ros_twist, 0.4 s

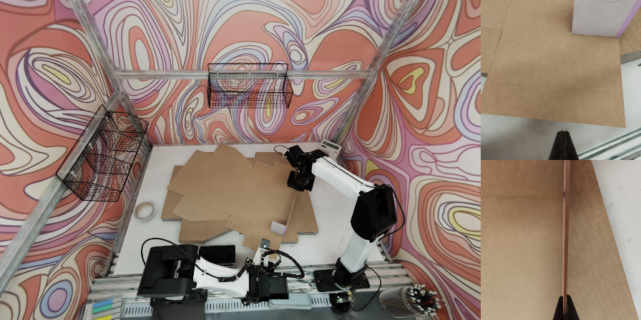R 345 -199 127, 14 -11 -98, -46 -89 3, 2. L 88 -2 59, 67 -26 -70, -37 -93 0, 0. Camera -104 102 887, 64 -6 -77, -7 -100 1

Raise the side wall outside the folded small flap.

right_twist: {linear: {x: 0.000, y: 0.000, z: 0.000}, angular: {x: 0.00, y: 0.00, z: 0.00}}
right_gripper: {position: 0.000}
left_twist: {linear: {x: 0.040, y: -0.008, z: -0.073}, angular: {x: 0.20, y: -0.02, z: -0.15}}
left_gripper: {position: 0.000}
